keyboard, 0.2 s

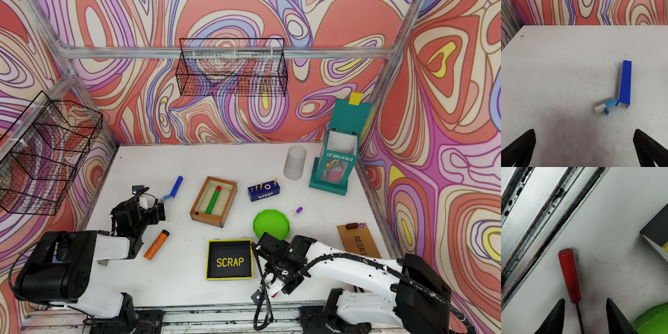R 90 823 231, -10 99 5, -66 -11 75, 41. L -375 805 490, -9 46 88, 100 4 8, 90. Camera 874, 0 77 64, 100 0 0

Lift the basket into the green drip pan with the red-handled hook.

R> a3 f3 s6 k1 q2 l1 x1
